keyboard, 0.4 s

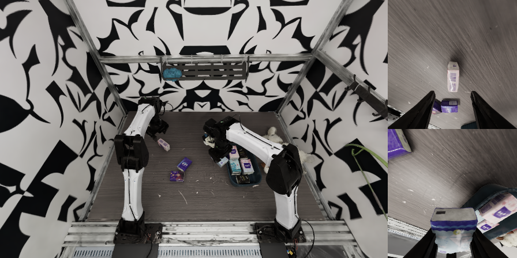R 127 688 362, 4 100 -4, 77 0 64, 42. L -199 695 510, 1 100 -1, 63 0 78, 61. Camera 801, 0 78 63, 100 0 0

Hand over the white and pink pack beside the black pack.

R> d50 w23 e10 x11 L> d1 f1 x1
